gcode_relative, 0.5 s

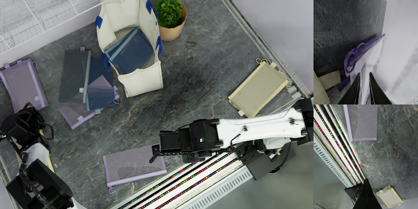R 124 -38 149, 2 5 -100, 93 -38 0, 0. L 563 382 31, 84 -9 -53, 53 -3 85, 20. Camera 102 87 1010, 22 -13 -97, -51 -86 0

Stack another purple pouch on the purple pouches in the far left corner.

T2 G91 G1 X-0.8 Y-0.3 Z-1.2 A-0.2 B0.3 C0.1 S19.7
